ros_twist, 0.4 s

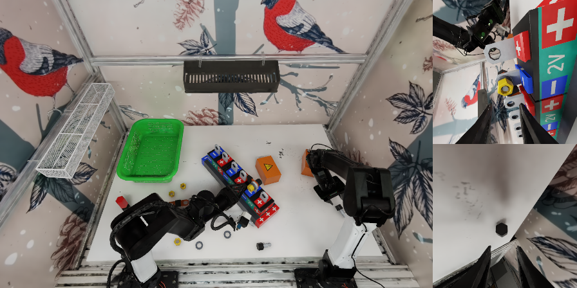R 271 -424 59, -29 -56 -78, 26 -83 50, 36. L 284 -29 144, 60 -80 -9, 16 22 -96, 40. Camera -111 72 887, 64 -1 -77, -2 -100 0

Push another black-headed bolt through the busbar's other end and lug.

right_twist: {linear: {x: -0.001, y: 0.000, z: 0.000}, angular: {x: 0.00, y: 0.01, z: 0.00}}
right_gripper: {position: 0.036}
left_twist: {linear: {x: 0.026, y: 0.007, z: -0.004}, angular: {x: -0.01, y: 0.38, z: 0.03}}
left_gripper: {position: 0.054}
